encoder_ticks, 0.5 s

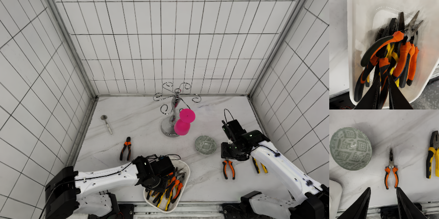R joints 20 68 56 -65 7 28, 221 -246 130, 25 -4 -97, -14 -99 1, 50. L joints -65 73 46 -51 1 -48, 96 85 74, 5 -20 -98, -31 -93 17, 16. Camera -132 57 884, 65 0 -76, -1 -100 -1
2280,2823,2680,1309,2133,2367,50,1307,2879,2571,1466,2064,1497,16

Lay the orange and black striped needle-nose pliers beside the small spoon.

2280,2823,2680,1309,2133,2367,50,1105,2912,2677,1254,1900,1358,0
